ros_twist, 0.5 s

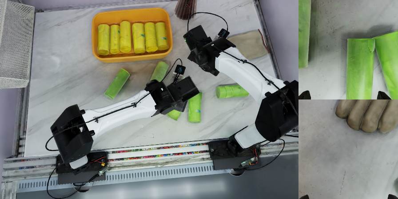R 342 -226 124, 39 -31 -87, -66 -75 -3, 77. L 206 -72 121, 37 -22 -90, -44 -90 4, 69. Camera -45 31 909, 30 -2 -95, -9 -100 -1

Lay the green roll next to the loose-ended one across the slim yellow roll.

right_twist: {linear: {x: -0.004, y: 0.012, z: 0.000}, angular: {x: 0.00, y: 0.00, z: 0.00}}
right_gripper: {position: 0.078}
left_twist: {linear: {x: -0.050, y: -0.015, z: -0.032}, angular: {x: 0.04, y: 0.00, z: -0.07}}
left_gripper: {position: 0.070}
